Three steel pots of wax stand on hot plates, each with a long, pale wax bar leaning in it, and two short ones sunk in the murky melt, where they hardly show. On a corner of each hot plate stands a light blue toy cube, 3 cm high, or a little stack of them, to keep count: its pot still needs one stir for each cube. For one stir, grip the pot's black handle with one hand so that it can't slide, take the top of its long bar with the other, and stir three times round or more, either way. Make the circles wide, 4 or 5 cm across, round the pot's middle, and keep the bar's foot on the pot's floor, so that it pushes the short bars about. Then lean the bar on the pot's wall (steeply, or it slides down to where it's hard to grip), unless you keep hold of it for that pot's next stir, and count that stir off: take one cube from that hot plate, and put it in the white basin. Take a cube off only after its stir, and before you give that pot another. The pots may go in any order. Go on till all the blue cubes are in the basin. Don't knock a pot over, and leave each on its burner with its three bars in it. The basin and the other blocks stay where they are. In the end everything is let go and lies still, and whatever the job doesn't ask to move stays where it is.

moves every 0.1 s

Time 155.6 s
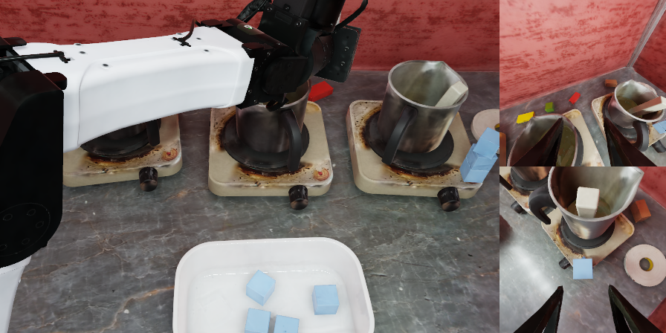C548 R600617372458583536566500575055 L532593394537539584592499460048

R497496503 L499504500
R498495503 L499510500
R499496502 L500509500
R499497502 L500508501
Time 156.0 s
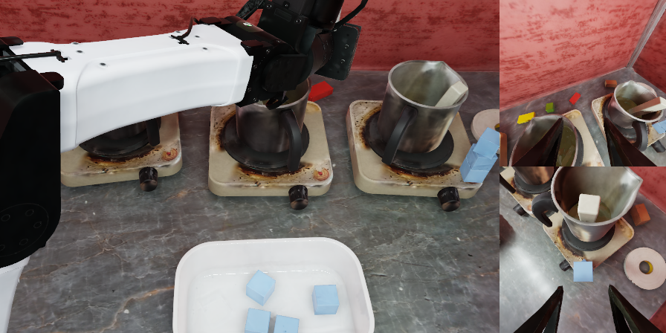C548 R599616372456582537565500576055 L532592394537539584592499460048

L500508501
L500507501
L500507501
L500507501
L500507501
L500507500
L500507500
L500506500
L500506501
L500506500
L500506500
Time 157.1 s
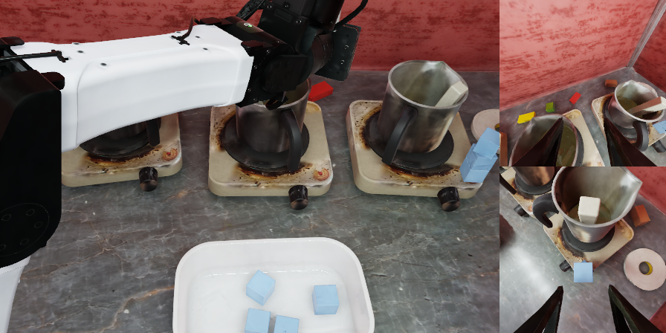C548 R599616372456582537565500576055 L532593394537539584592499460048

L500505500
L501503500
hold
hold
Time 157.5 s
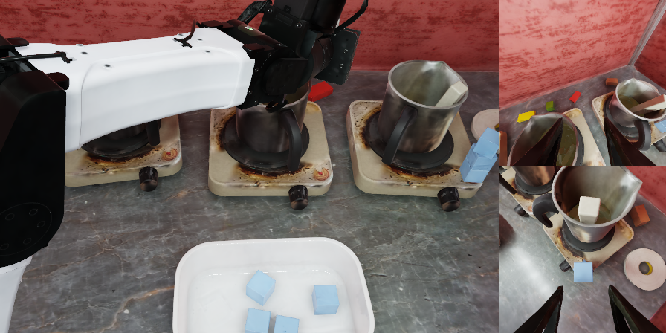C548 R599616372456582537565500576055 L532594394536540584592500460048

hold
hold
R497507502
R494513504
R493515503
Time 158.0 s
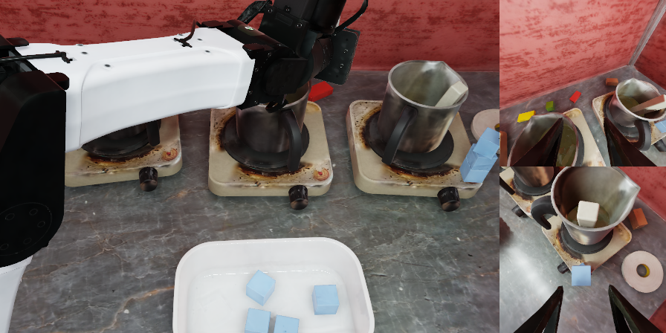C548 R598616374456581539564498577055 L532594394536540584592500460048

R493519501498501501500
R495520500497502501500
R496519500497502501500
R496519499497502501500
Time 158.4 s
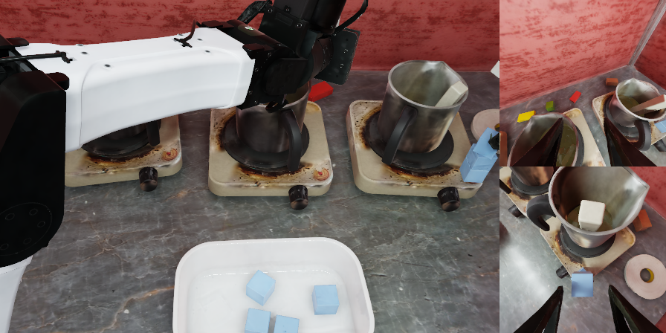C548 R596619375456581539563497577055 L532594394536540584592500460048

R496518499497502501500
R497518498496502501500
R497518499496502501500
R497517498496502501500
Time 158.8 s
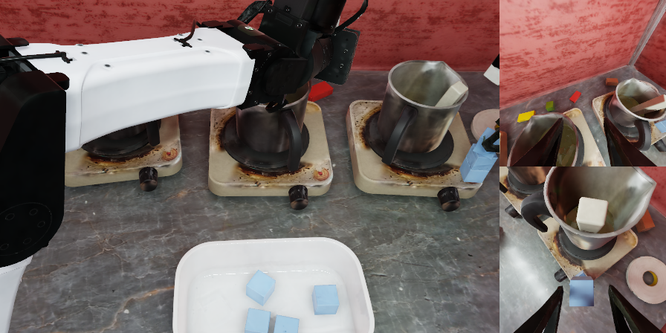C548 R595622376456581539564498577055 L532594394536540584592500460048

R498515496496502501500
R499512495497502500500
R500511494497502500500
R500511494496502500500
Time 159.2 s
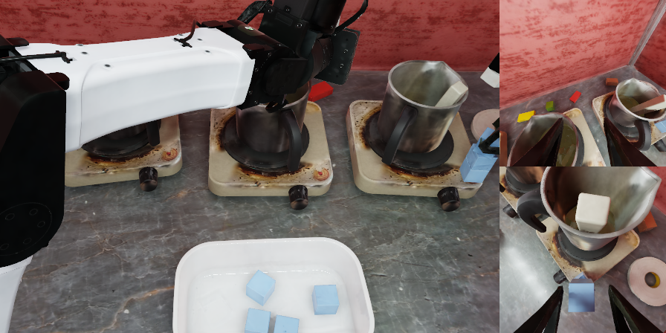C548 R595623376456581539564498577055 L532594394536540584592500460048

R500509494496502500500
R500507495497502500500
R500506496
R500503497
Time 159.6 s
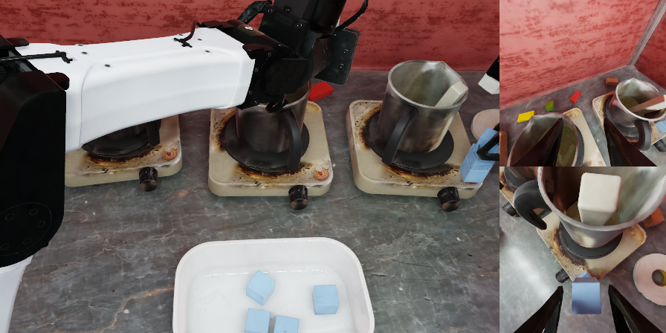C548 R595625375456582537565501576055 L532594394536540584592500460048

R501500500
hold
hold
hold
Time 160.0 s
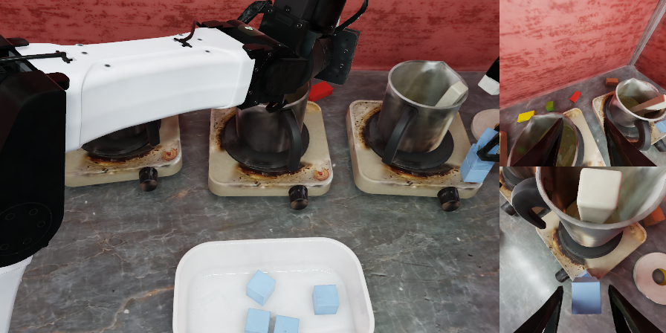C548 R595626375456582537565501576055 L532594394536540584592500460048

R500499500500500500460
R500499500500500500460
R500499500500500500477
R500498500500500500486
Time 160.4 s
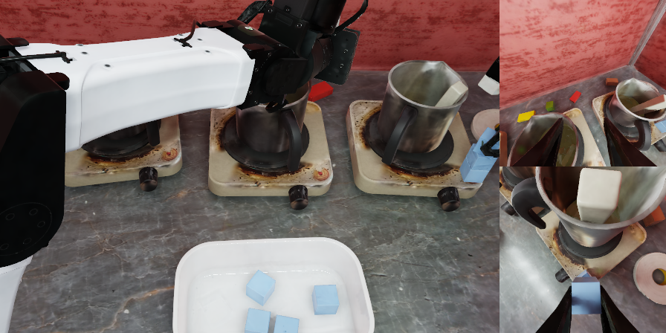C548 R595626375456582537565501576029 L532594394536540584592500460048

R500499500500500500486
R500499500500500500486
R500493500
R500487500
R499478500
R497470500501499499490
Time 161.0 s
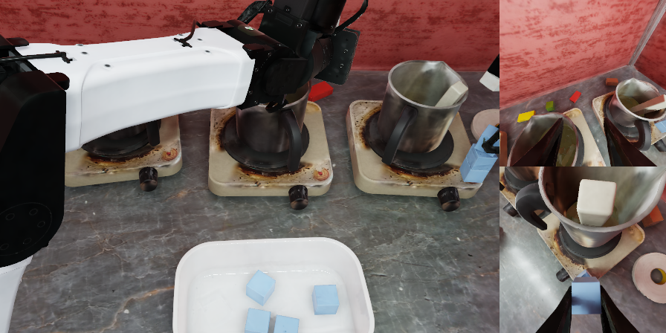C548 R595624375456582537565501576029 L532594394536540584592500460048

R487470493501497499490
R477473485501496499490
R467478477501495499490
R463484473500494498490
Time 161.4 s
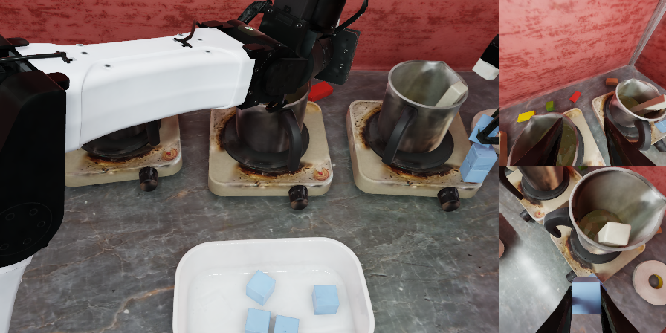C548 R588617372456582536561499579029 L532594394536540584592500460048

R463491471499495499490
R464497472498495498490
R465500473499495498490
R465500474500494497490
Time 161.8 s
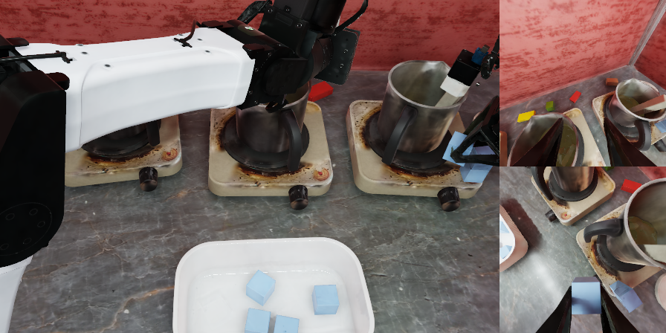C548 R575617362454584529554501584029 L532594394536540584592500460048

R476498483501496498490
R477498485501496498490
R474500484501496498490
R467503478501494497490
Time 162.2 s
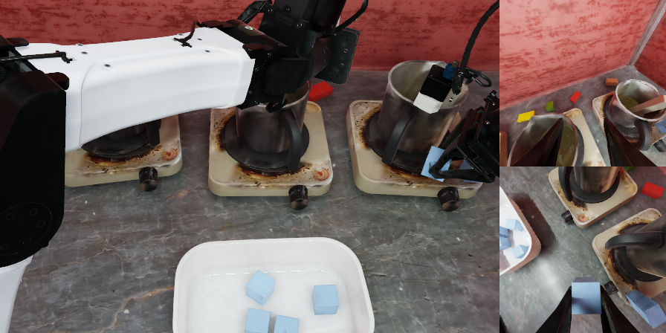C548 R565618355454585524548502588029 L532594394536540584592500460048

R474501483502495498490
R477500485502496498490
R475501486502496498490
R469504481501494497490
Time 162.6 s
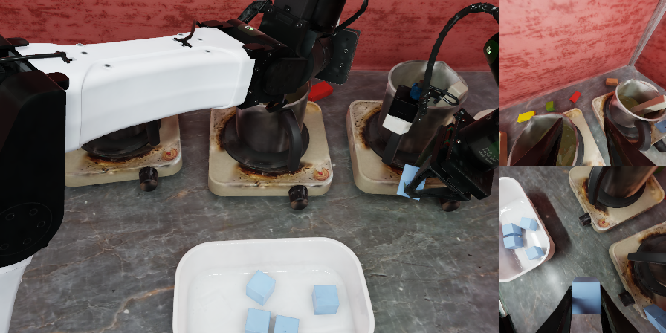C548 R555619348454587519541501591029 L532594394536540584592500460048

R475501485502495498490
R477501486502496498490
R475503485502496498490
R468505481501494498490
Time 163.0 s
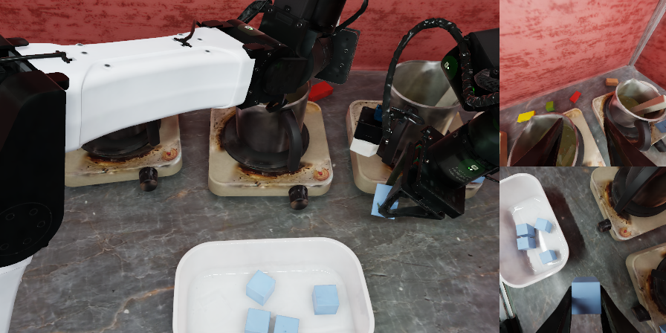C548 R546621341455588514533501594029 L532594394536540584592500460048

R475503486502496499490
R477503488502497499490
R475504487503497499490
R468506482502495499490
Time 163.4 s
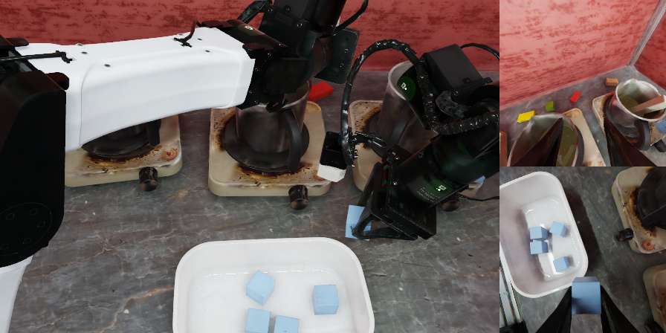C548 R537624334456589510525502597029 L532594394536540584592500460048

R475504487502497499490
R476505489502498500490
R474508489502499500490
R468513485502497499490
